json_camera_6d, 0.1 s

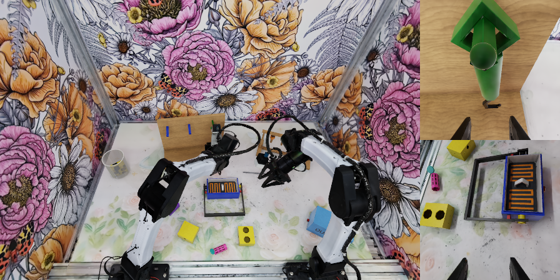R 204 157 840, -67 63 39, -14 -62 77, 39. L 20 21 993, -13 -31 94, 99 -7 11, 36. Camera 880, 0 -65 -76
{"right": {"position": [0.204, 0.157, 0.840], "rotation": [-0.730, -0.462, -0.503, -0.138, -0.622, 0.771], "gripper": 0.039}, "left": {"position": [0.020, 0.021, 0.993], "rotation": [-0.027, -0.947, -0.321, 0.992, -0.066, 0.110], "gripper": 0.036}}

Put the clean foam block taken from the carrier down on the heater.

{"right": {"position": [0.204, 0.157, 0.840], "rotation": [-0.730, -0.462, -0.503, -0.138, -0.622, 0.771], "gripper": 0.040}, "left": {"position": [0.022, 0.012, 0.969], "rotation": [-0.058, -0.931, -0.362, 0.991, -0.099, 0.094], "gripper": 0.036}}
